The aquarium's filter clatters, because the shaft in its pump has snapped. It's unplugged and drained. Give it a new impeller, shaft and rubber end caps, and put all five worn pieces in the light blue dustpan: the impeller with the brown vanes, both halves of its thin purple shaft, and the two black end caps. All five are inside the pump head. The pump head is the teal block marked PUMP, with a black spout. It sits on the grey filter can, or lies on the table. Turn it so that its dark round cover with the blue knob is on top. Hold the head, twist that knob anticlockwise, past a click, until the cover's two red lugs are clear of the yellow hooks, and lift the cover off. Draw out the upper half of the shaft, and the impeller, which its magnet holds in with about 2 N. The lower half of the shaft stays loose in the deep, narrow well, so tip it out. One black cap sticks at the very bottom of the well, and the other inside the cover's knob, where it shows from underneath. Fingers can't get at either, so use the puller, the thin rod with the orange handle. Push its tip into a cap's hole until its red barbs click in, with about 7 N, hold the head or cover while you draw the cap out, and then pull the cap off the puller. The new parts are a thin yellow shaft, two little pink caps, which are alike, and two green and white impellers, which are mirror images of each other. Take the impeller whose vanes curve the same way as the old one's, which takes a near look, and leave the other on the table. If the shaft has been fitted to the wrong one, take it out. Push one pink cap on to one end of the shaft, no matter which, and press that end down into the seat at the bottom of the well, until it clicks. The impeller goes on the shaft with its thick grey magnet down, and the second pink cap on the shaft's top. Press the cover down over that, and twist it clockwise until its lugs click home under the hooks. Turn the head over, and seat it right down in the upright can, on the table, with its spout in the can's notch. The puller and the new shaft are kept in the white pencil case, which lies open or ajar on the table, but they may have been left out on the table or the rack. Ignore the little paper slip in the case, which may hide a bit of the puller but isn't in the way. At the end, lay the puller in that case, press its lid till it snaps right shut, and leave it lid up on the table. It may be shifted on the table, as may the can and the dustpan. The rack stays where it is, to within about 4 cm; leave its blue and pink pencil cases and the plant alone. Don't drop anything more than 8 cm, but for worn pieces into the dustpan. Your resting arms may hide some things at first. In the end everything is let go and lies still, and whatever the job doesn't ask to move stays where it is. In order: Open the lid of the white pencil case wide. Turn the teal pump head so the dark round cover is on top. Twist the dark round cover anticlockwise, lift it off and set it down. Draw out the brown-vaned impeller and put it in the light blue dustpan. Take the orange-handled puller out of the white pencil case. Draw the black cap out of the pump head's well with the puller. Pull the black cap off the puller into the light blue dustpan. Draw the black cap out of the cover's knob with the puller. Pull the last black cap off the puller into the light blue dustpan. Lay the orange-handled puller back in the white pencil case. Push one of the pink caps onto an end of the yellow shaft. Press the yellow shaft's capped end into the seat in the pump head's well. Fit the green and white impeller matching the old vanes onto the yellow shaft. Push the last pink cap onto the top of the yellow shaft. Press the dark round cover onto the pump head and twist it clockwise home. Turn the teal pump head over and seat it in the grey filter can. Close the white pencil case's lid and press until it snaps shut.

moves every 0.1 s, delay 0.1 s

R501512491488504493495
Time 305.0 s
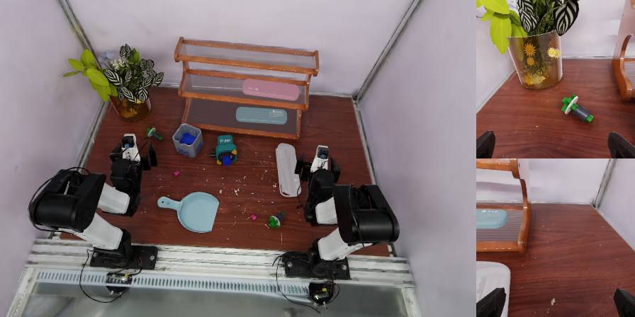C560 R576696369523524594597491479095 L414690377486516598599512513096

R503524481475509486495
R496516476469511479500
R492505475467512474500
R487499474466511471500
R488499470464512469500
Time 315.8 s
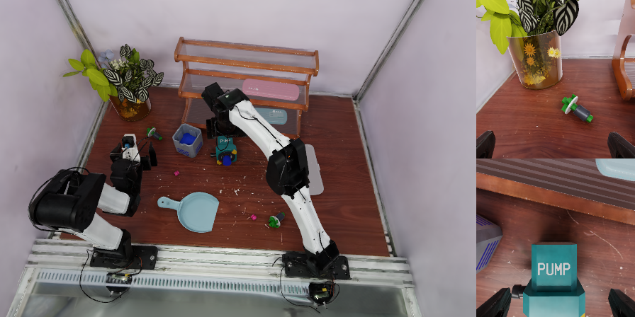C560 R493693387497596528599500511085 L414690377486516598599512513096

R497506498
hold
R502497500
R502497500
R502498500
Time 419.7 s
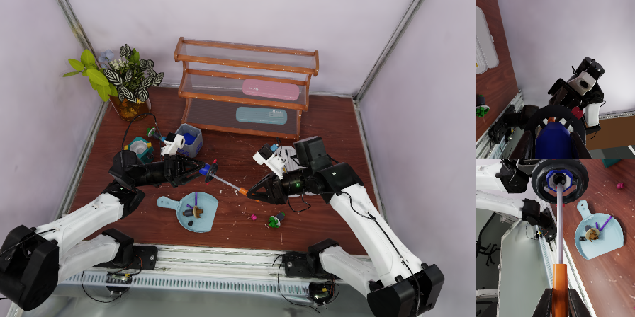C560 R511657315411546495530566569012 L483654335599495516497401485030

L508502495
L508502493500502501490
R497497501503499502490 L508502488501505501490
R495495502505498503490 L508501483501509501490
R493492505507498504490 L509501478501512501490
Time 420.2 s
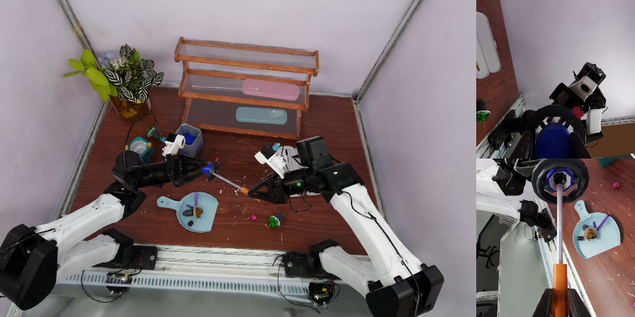C560 R512657316411546496532566568012 L484655336598496520498401486030

R491489508509498505490 L511502473500515501490
R490488509510498506490 L512502471500516501490
R490488510511498506490 L512503470500516501490
R490489508510498505490 L512502473500515501490
R491490507509498505490 L511502475500513501490
R493493504506498504490 L509501482501510500490
R495496501504498502490 L506500488501506500490
R496498499502498502490 L505499491501504500490
R497500497500498501490 L504499494501503500490
R497500496 L503499494501503500490
R498500496 L502498493501504500490
R497500496 L499498493501505500490
R497499497 L496498492501506500490
R497499498501498501490 L493498492501507500490
R497498499502498502490 L490498492501508500490
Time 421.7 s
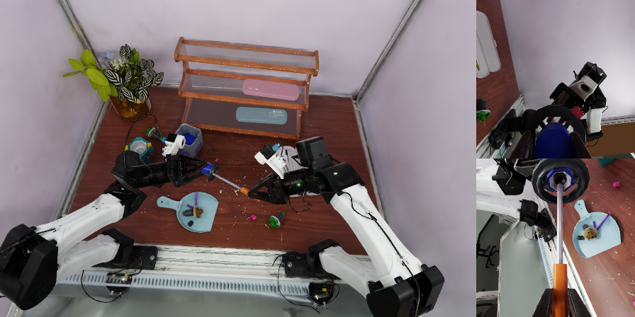C560 R512657315412546495531567568012 L483655335598496517498401486030

R497498500 L484497497501506500490
R498498501 L480497501501505500490
R498499501 L482498504501503500490
L486498504500501500490
L492499501
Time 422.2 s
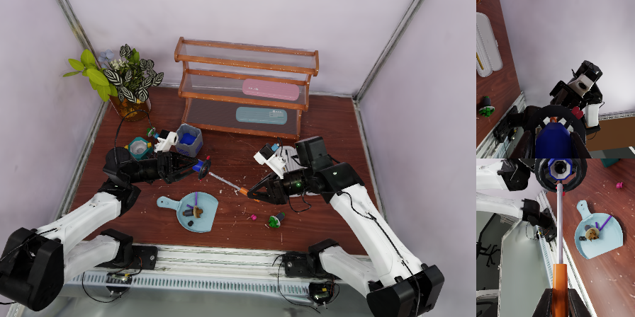C560 R511657315411546495530566569012 L477654338599496516498401485030

L496499499
L498499498
L498499498
L498499499
L498499499
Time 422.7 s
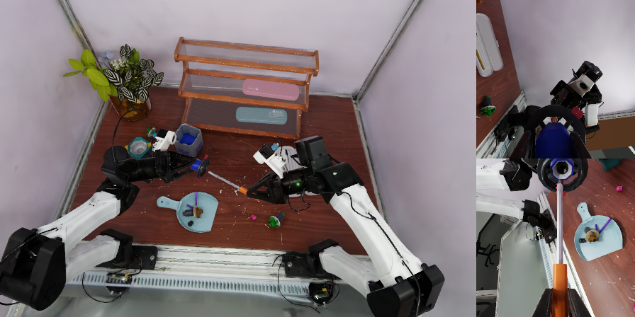C560 R511657316411545495529565570012 L476654338599496516498401485030

hold
hold
R500502499
R500502499
hold
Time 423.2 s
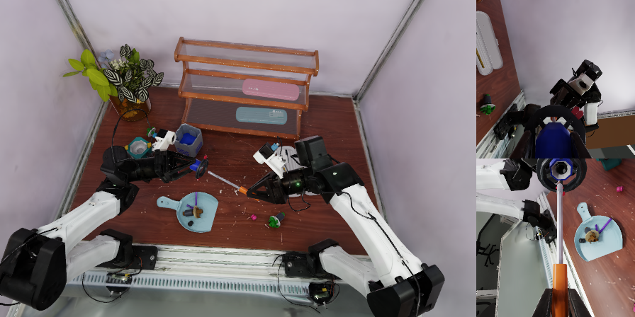C560 R511657316411545495529565570012 L476654337599496515498401486030

R501502500
R501502500
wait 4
L502500501
L504501501500498500490
L510501499
L514502496
L514503494500500500490
L511504495
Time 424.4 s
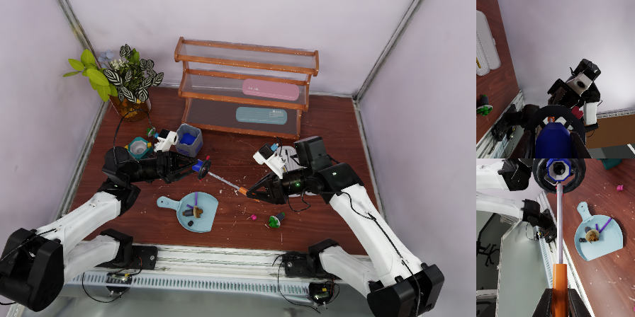C560 R511657316411545495529565570012 L479653336599495514497401484030

L507506498
L504506499
L502507501
L502508501
L502508500
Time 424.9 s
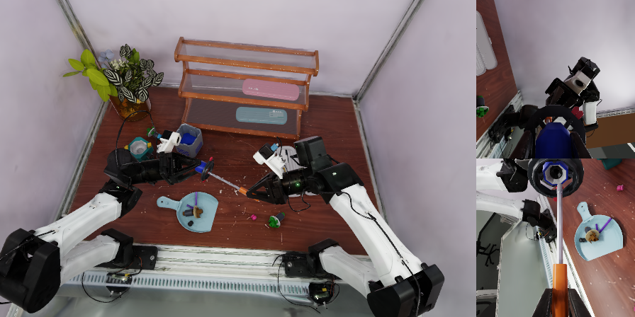C560 R511657316411545495529565570012 L480652335599494515496401484030

L502508500
L502508500
L501507500
L500506500
L500505499
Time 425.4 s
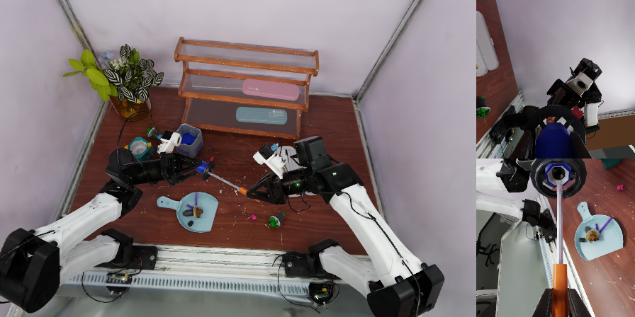C560 R511657315411545495529566570012 L480653335599495516497401484030

L500505499
L500503499
hold
hold
hold
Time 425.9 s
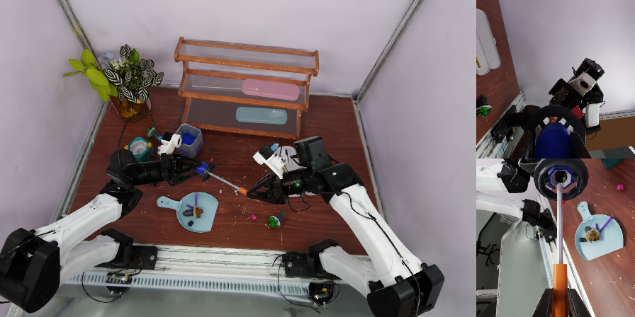C560 R511657315411545495529566570012 L480654335599496515498401485030

L501500500
hold
L502500500
R501500500 L502500499500499500490
L503500499
L503500499
L503499499
L503499499
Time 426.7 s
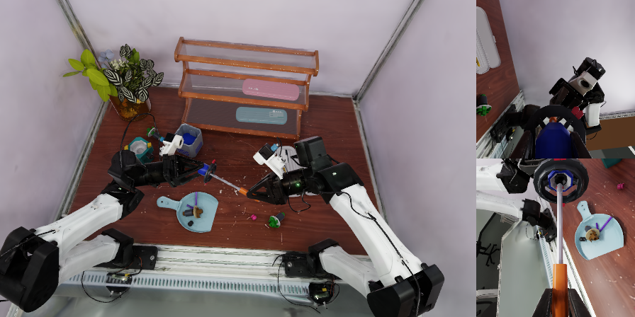C560 R511657315411545494529566569012 L482655334599496515498401486030

L504499498
L504498498
L504498498
L503498499
L504498499
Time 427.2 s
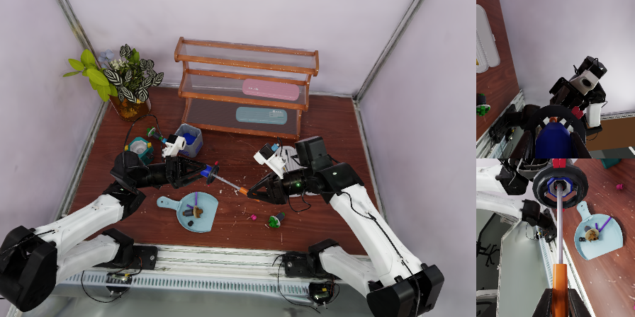C560 R511657316411545495529566569012 L484655333599496515498401486030

L504498499
L504498497
R498499500 L504498495501501500490
R497496502503499502490 L505498491501504500490
R495494504505499503490 L506498486501508500490
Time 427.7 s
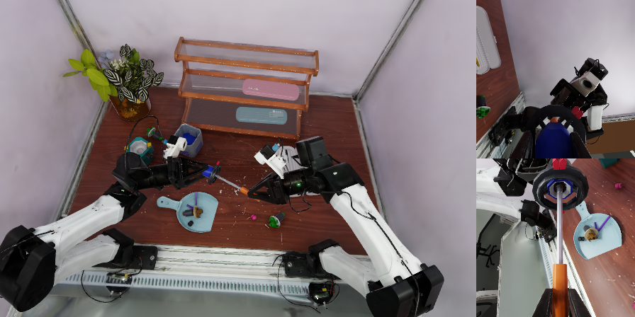C560 R512657316411546495530566569012 L484656334598497518499401486030

R494491507507499504490 L507499482501510500490
R492489510509499505490 L509499477501513500490
R492488511510499505490 L509500477500513500490
R492488512510499505490 L507500480500512500490
R493490510508499505490 L506499483500510500490
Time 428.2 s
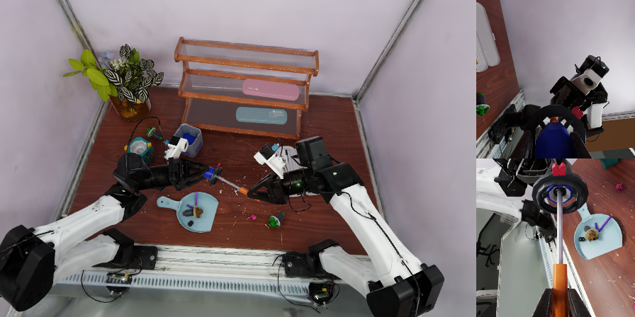C560 R511657315411545495530566569012 L485656333599496516499401486030

R494491509507499504490 L505499486501508500490
R496494505505500502490 L503498493501504500490
R498497502502500501490 L500497500501500499490
R499499500500500500490 L499496502501499499490
R500501498499500499490 L498496505501497499490
R501501498 L497496504
R501502498 L497496503501499499490
R501501498 L494496502501500499490
R500500499 L491496501501502499490
R500500500500500500490 L488496501501503499490
R499499501 L486495501501504499490
L483495503501503499490
L480495505
L482495506501501499490
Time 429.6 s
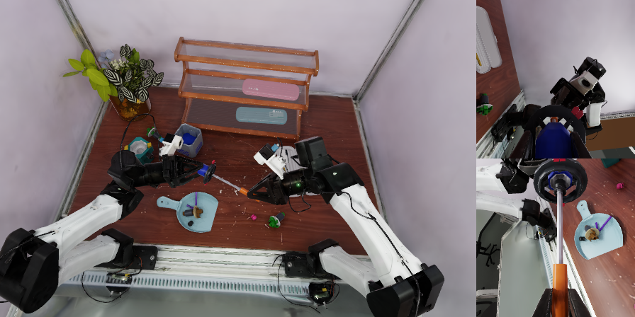C560 R511657315411545495530566569012 L479655335599496516498401485030

L485496506501500499490
L492496502
L495496500
L498497499
L498497500
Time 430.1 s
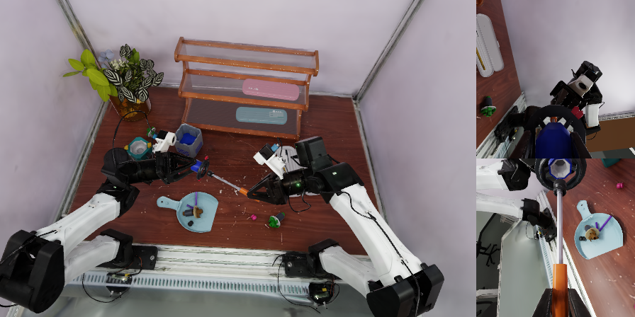C560 R511657315411546494530566569012 L476655337599496517498401485030

L498498500
L498498500
L498498500
L499498500
hold
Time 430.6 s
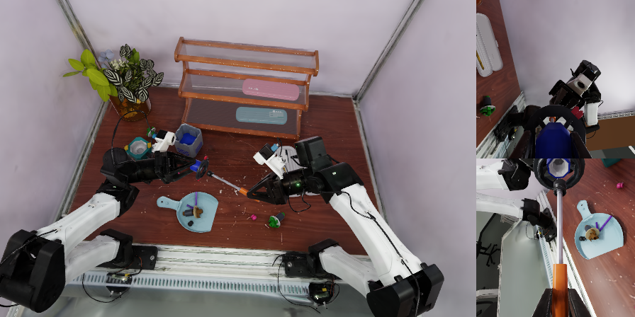C560 R511657315411545494530566569012 L476654337599495516497401485030

hold
hold
hold
R511507492508490498490 L499517503501499509490
R522516483515480495490 L498534506502499518490
R527527486520471495490 L496546510507498529490
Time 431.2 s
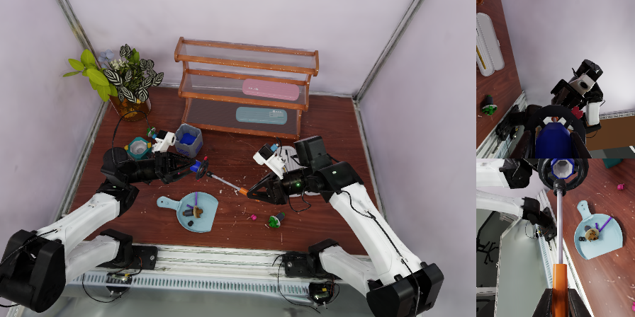C560 R513658315412548492527561575012 L476658338599500517503401485030

R527534490523466495490 L494550512512498536490
R515546502522461498490 L491555518516497544490
R505554512523458501490 L488564523517496550490
R490561524518459504490 L486566526517494554490
R480564530514461507490 L486564527518495556490
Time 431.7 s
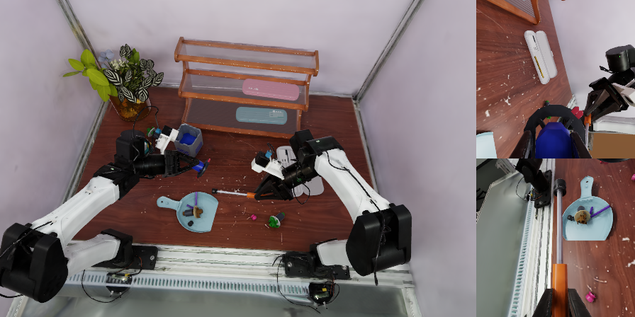C560 R517677322423555469493542591012 L474674348588540527547418468030

R474556529508469507490 L485560529520494556490
R474548527503477505490 L483555533521493555490
R486527513501486503490 L484552532521493553490
R496511501500492501490 L486548532521494552490
R505501491498496499490 L492541528518496543490
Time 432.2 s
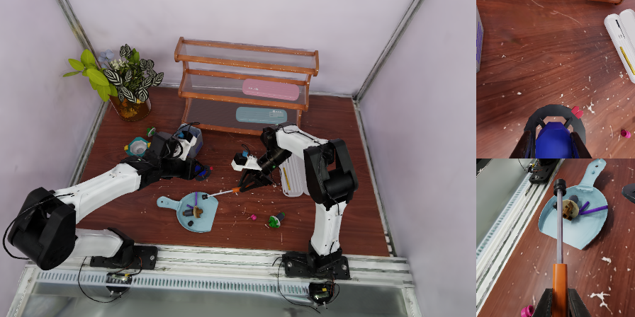C560 R506695335430553452465533588012 L472698356548577541585469457030

R507498490497498498490 L498534525516498534490
R507498490496499498490 L500523518512499520490
R507499490496499497490 L502516511508500510490
R507498490495499497490 L501509506505500504490
R506498491495499497490 L499510501502501504490
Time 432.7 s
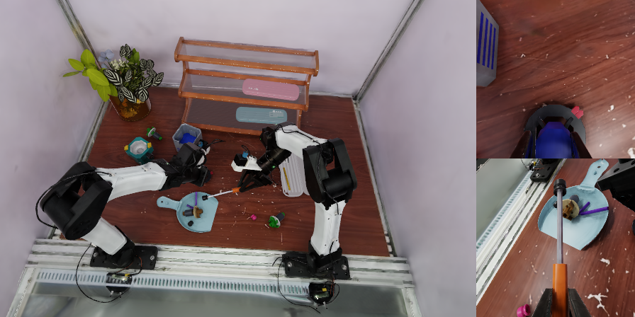C560 R507695334431553451463533587012 L473710361528582550590496456030

R505498492496500498490 L497510497500501504490
R503499495497500499490 L497508496500501505490
R502500497 L497508495500501505521
L496508495499501505521
L496508495499501505519
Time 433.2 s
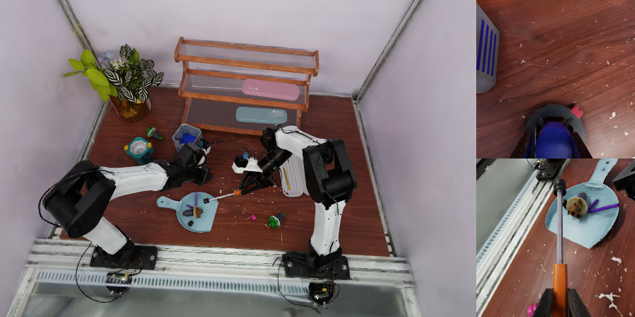C560 R508695332432553449463536586012 L473710362528581551590496456048

L497507495499501505500
L497506495499501504500
L497505495499501503500
L497503497
L498502498
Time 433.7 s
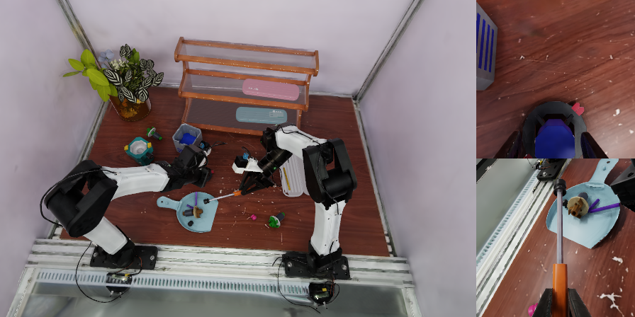C560 R508695332432553449463536586012 L472712361526582551589500455049

hold
hold
hold
hold
hold
